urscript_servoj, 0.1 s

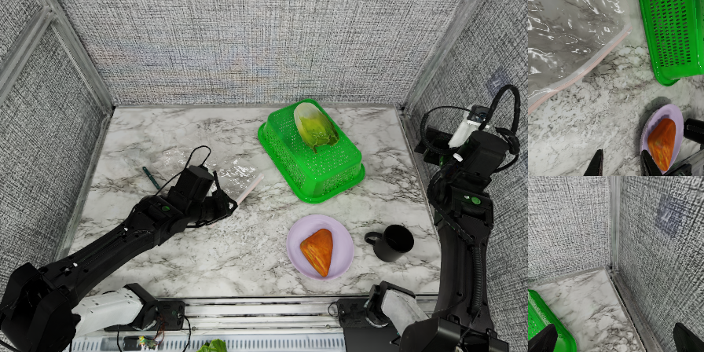R joints -22 60 58 -14 -1 -1, 341 -442 340, 89 -35 -28, -37 -93 0, 91. L joints -36 70 46 -26 10 -53, 252 88 142, 41 -51 -76, 10 -80 59, 29. Camera -106 13 894, 52 -2 -85, -2 -100 2
servoj([-0.3847, 1.0528, 1.0189, -0.2399, -0.0182, -0.0140]) # right
rq_move(2) # right
servoj([-0.6250, 1.2245, 0.7954, -0.4471, 0.1664, -0.9287]) # left
rq_move(174) # left

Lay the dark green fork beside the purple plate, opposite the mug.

rq_move(0) # right
servoj([-0.2832, 1.2509, 0.9760, -0.8984, 0.2820, -0.6450]) # left
